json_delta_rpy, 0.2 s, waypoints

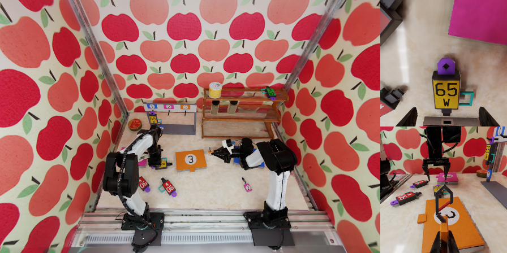R 321 -60 109, 2 100 -3, 100 -2 -4, 7. L 292 265 71, -1 0 -100, 99 13 -1, 70. Camera -131 77 889, 64 0 -77, -1 -100 0

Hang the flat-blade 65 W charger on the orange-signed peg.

{"right": {"rotation": {"roll": 0.0, "pitch": 0.1, "yaw": -0.1}, "grip": 0.00}, "left": {"position": {"x": -0.6, "y": -2.9, "z": -21.3}, "rotation": {"roll": -0.2, "pitch": 0.0, "yaw": -0.2}}}
